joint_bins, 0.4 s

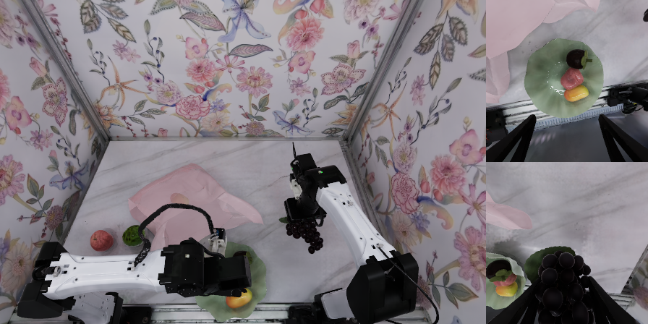R joints 14 81 73 -75 2 3, 251 -245 164, 12 0 -99, 17 -99 2, 62. L joints -85 90 83 -71 -15 -78, 70 -9 177, 27 -17 -95, -12 -98 14, 89. Camera -127 -62 884, 64 -1 -77, 0 -100 1

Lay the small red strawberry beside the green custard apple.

124 128 128 129 127 126 139 128 145 124 143 128 100 244
